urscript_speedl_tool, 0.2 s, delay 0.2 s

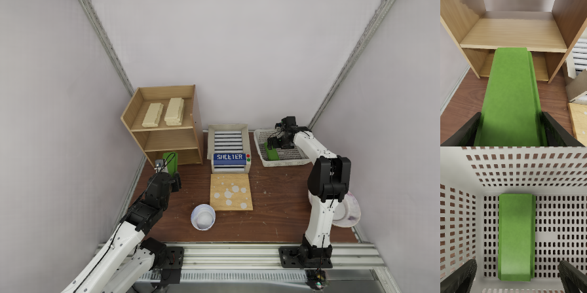R 328 689 574, -2 90 44, 100 0 4, 89. L -239 590 329, -16 48 86, 99 3 17, 70. Camera 795, -1 77 64, 100 1 0

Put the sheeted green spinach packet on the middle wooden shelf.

speedl(in_tool([0.000, 0.000, 0.000, 0.00, 0.00, 0.00]), a=5) # right
rq_move(0) # right
speedl(in_tool([0.028, -0.108, 0.022, -0.01, -0.03, 0.01]), a=5) # left
rq_move(74) # left
